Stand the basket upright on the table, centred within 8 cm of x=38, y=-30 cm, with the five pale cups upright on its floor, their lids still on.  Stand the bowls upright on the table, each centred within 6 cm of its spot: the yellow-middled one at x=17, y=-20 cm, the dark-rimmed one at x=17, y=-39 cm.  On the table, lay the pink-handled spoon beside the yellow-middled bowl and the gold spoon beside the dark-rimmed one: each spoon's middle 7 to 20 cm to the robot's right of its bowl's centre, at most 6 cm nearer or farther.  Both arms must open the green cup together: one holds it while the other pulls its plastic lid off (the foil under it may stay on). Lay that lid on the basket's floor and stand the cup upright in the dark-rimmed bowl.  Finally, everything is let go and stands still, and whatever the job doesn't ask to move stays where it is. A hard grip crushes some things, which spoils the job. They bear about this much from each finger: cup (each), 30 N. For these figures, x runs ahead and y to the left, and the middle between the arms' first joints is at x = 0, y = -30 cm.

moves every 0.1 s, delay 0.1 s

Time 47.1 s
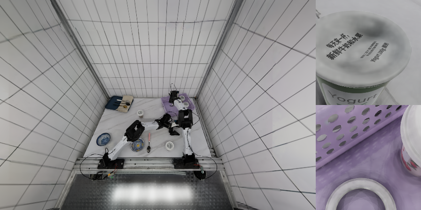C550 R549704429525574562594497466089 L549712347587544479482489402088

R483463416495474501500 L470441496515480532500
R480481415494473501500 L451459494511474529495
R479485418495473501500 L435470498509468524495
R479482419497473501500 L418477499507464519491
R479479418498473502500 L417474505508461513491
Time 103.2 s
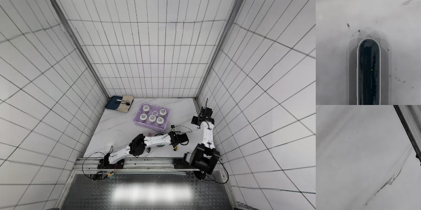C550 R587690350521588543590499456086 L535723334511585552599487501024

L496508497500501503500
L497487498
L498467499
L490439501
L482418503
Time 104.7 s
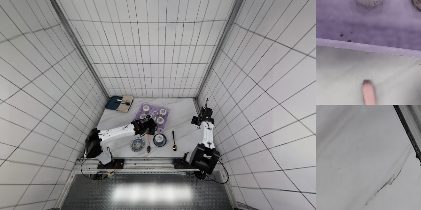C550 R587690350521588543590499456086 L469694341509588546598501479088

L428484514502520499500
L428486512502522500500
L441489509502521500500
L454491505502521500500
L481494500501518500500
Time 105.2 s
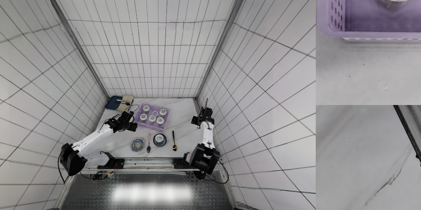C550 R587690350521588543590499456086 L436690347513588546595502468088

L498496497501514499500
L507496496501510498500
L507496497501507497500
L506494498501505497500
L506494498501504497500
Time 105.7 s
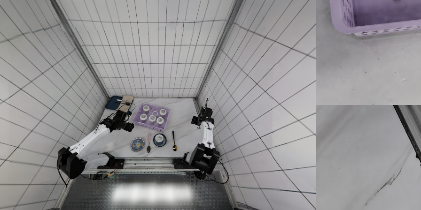C550 R587690350521588543590499456086 L434690347517589543591503458088

L505494499502502497500
L503495500502501498500
L502497501
hold
hold
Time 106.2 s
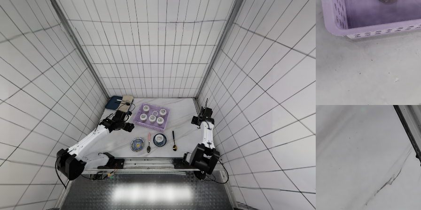C550 R587690350521588543590499456086 L435689346519588544590502456088

hold
hold
hold
hold
hold
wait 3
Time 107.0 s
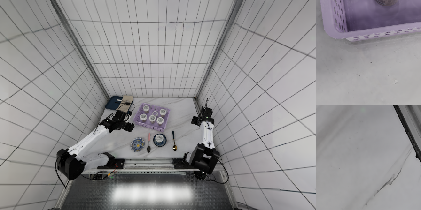C550 R587690350521588543590499456086 L436689346520587544590502456088

hold
hold
hold
hold
hold
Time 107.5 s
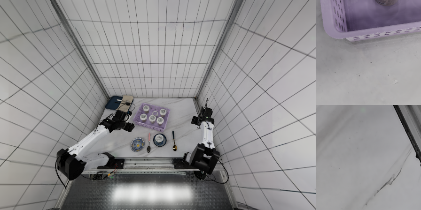C550 R587690350521588543590499456086 L436689346520587544590502456088

hold
hold
hold
hold
hold
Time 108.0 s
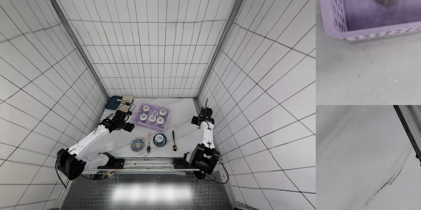C550 R587690350521588543590499456086 L436689346520588544590502456088

done
